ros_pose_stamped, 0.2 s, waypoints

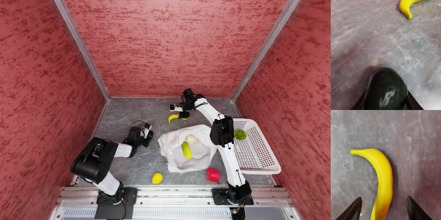R 516 -54 62, 21 39 -90, 98 -1 22, 61. L 350 169 21, 66 -40 -63, -51 -86 1, 41. Camera -51 57 799, 63 0 -77, 0 -100 1
right_pose: {position: {x: 0.5160, y: -0.0540, z: 0.0622}, orientation: {x: -0.678, y: -0.699, z: -0.219, w: 0.065}}
right_gripper: {position: 0.0608}
left_pose: {position: {x: 0.3502, y: 0.1690, z: 0.0214}, orientation: {x: 0.872, y: -0.239, z: 0.411, w: 0.118}}
left_gripper: {position: 0.0415}

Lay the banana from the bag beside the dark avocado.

right_pose: {position: {x: 0.5233, y: -0.0431, z: 0.0344}, orientation: {x: -0.679, y: -0.696, z: -0.223, w: 0.062}}
right_gripper: {position: 0.0522}
left_pose: {position: {x: 0.3502, y: 0.1685, z: 0.0219}, orientation: {x: 0.872, y: -0.238, z: 0.411, w: 0.117}}
left_gripper: {position: 0.0377}
